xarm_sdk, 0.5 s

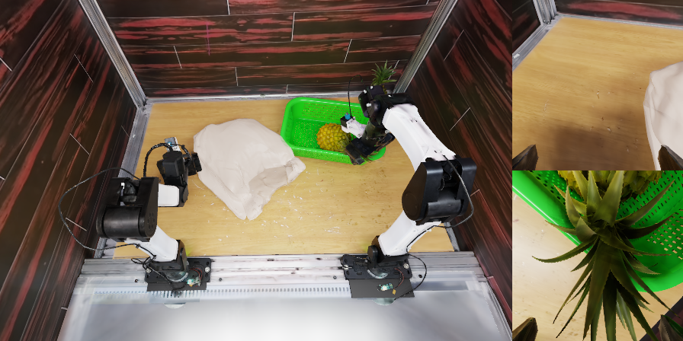R 320 -296 160, 11 -11 -99, 54 -83 15, 89. L 381 333 75, 87 20 -45, 23 -97 1, 90. Camera -179 42 884, 52 2 -85, -1 -100 -3
right.set_servo_cartesian([319.8, -296.0, 160.2, 171.2, -1.5, 33.4])
right.set_gripper_position(839)
left.set_servo_cartesian([380.5, 333.4, 75.3, 178.1, -63.5, 14.8])
left.set_gripper_position(850)

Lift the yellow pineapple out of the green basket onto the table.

right.set_servo_cartesian([338.3, -299.5, 127.3, 170.1, -3.9, 33.5])
right.set_gripper_position(271)
left.set_servo_cartesian([380.6, 333.5, 75.5, 178.1, -63.6, 14.8])
